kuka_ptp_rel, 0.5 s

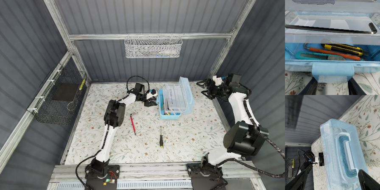R joints -20 93 86 -41 -45 30, 428 -331 267, 68 52 -52, -16 -59 -79, 82. L joints -23 144 113 -21 57 46, 474 -48 62, -4 -90 -43, -100 2 3, 47. Camera -122 54 884, 63 0 -77, -2 -100 -2

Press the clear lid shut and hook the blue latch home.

R: PTP_REL {A1 -2.28, A2 4.07, A3 -17.24, A4 32.45, A5 -8.22, A6 16.43}
R: GRIP(85.6)
L: GRIP(41.1)
